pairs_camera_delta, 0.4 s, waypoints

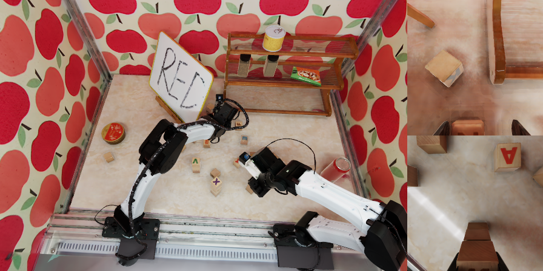R 186 172 905, -23 26 94, 74 -58 34, 30. L 68 -78 1108, 6 -27 96, 100 3 -6, 56. Camera 955, -1 -51 -86

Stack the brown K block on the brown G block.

R: position x=+0 y=+3 z=+3 rotation rx=-0.4 ry=+0.2 rz=-0.1 grip=-13 | L: position x=-7 y=+14 z=+12 rotation rx=-1.6 ry=-1.4 rz=+0.7 grip=-1
